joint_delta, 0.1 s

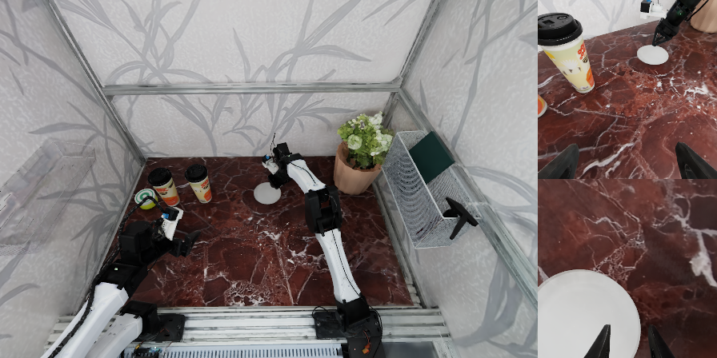R joints 17 151 135 -51 -9 -20, 560 -99 29, 32 26 -91, 63 -77 0, 34. L joints -10 41 24 -13 17 10, 261 207 171, 76 -43 -48, -50 -87 0, 86. Camera -124 -66 894, 63 0 -77, -2 -100 -1

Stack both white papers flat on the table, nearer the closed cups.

R500455492477498501513 L500500500500500500501
